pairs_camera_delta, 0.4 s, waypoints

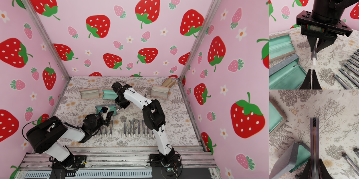R -100 130 937, -15 51 85, 74 63 -25, 14. L -164 171 878, 61 -44 66, 78 49 -39, 3. Camera 893, 3 -65 -76

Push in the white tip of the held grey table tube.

R: position x=-6 y=-10 z=-16 rotation rx=+1.4 ry=-1.8 rz=+1.6 grip=-14 | L: position x=+3 y=-5 z=+0 rotation rx=+0.5 ry=+1.1 rz=+0.0 grip=+1
